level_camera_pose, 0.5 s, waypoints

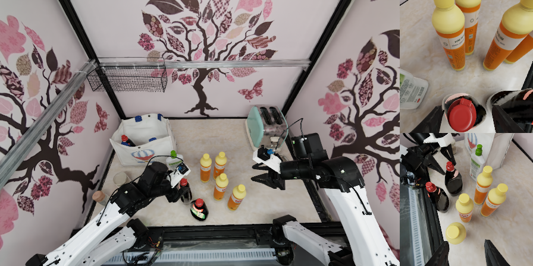R 200 533 262, -72 65 23, 31 1 95, 44. L -70 665 277, 61 67 42, 57 0 -82, 57. Camera 856, 0 76 64, 100 0 0
R550633315428565523531501595044 L482666319561567542557500418057

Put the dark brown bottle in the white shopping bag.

R550633315428565523531501595045 L483669321559568543559499420058
